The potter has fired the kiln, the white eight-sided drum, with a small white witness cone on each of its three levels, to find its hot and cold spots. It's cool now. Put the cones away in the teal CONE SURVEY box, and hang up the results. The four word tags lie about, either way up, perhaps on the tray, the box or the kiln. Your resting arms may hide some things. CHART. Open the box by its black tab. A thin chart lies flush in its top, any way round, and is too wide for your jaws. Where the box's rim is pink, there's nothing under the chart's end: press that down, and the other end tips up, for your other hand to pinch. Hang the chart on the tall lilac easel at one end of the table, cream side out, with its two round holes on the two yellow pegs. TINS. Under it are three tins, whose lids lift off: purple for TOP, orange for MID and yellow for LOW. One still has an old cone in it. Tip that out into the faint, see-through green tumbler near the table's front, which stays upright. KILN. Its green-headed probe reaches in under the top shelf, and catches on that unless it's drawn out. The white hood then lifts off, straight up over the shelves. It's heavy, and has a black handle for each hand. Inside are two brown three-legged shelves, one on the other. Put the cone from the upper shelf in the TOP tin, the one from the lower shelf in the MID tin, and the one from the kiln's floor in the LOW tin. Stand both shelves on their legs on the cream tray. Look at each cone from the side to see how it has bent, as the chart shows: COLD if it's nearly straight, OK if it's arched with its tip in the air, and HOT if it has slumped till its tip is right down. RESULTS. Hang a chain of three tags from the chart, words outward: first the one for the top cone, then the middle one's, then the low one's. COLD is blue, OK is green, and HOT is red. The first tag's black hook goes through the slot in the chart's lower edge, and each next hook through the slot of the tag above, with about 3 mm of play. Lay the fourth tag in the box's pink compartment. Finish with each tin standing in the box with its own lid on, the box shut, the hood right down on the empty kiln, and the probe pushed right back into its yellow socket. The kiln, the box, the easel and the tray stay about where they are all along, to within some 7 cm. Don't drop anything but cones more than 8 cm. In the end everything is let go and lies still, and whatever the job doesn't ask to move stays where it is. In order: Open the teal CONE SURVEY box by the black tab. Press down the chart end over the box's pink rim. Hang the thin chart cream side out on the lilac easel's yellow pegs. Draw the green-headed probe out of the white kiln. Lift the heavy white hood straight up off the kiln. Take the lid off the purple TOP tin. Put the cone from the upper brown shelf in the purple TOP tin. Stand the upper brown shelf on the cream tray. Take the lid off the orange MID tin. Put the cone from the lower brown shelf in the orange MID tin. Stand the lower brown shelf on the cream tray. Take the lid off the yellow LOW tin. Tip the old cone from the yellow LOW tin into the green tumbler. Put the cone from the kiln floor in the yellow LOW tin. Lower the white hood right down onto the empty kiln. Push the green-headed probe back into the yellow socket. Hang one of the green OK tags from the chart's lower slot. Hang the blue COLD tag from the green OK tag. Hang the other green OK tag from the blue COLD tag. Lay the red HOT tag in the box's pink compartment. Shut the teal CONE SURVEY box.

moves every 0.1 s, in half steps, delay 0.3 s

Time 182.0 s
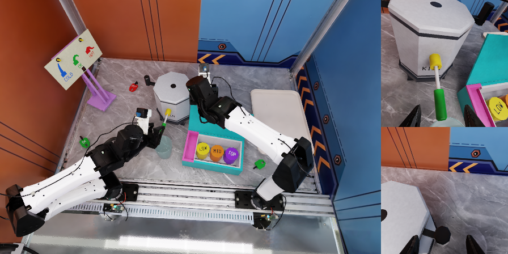C562 R514661383496550587600500505049 L472676351550541576587475457049

L519430549541546486500
L513428551541544486500
L509426550543546485500
L505418550545548485500
L499406548549546485500
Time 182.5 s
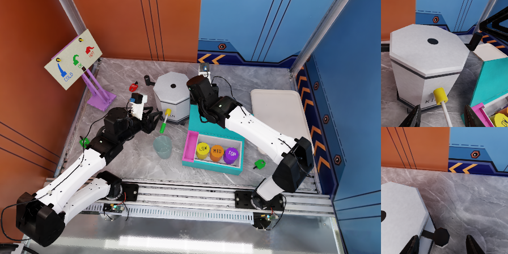C562 R514661383495550587600499506049 L470672364562529573578476443049

L495396552551546487500
L491396551553546487500
L485404553551546489500
L479420553548544491500
L479430547542540496500
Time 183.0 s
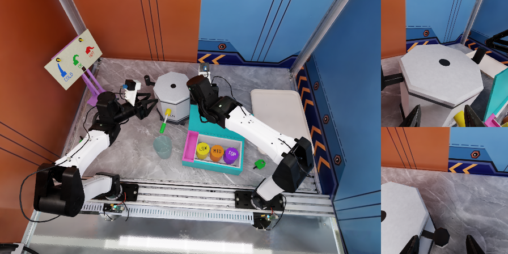C562 R514661383495550587600499506049 L465668378577514563564477427049

L480438539538536496500
L486444529532530498500
L491454519526526498500
L493466516520522499500
L493474514516518499500
